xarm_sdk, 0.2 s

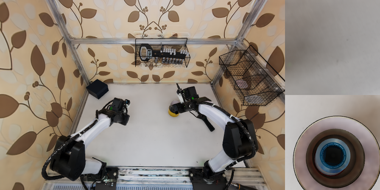R 388 -190 128, 49 17 -86, 34 -94 0, 93. L 305 182 120, 44 -20 -88, -41 -91 0, 22. Camera -138 55 888, 64 1 -77, 1 -100 -1
right.set_servo_cartesian([387.8, -189.8, 127.6, 179.7, -31.0, 20.1])
right.set_gripper_position(844)
left.set_servo_cartesian([304.5, 182.2, 119.5, -180.0, -28.9, -24.2])
left.set_gripper_position(196)

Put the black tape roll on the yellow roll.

right.set_servo_cartesian([340.4, -207.8, 152.5, 180.2, -37.5, 20.3])
right.set_gripper_position(850)
left.set_servo_cartesian([304.4, 182.2, 119.4, -180.0, -28.8, -24.2])
left.set_gripper_position(191)
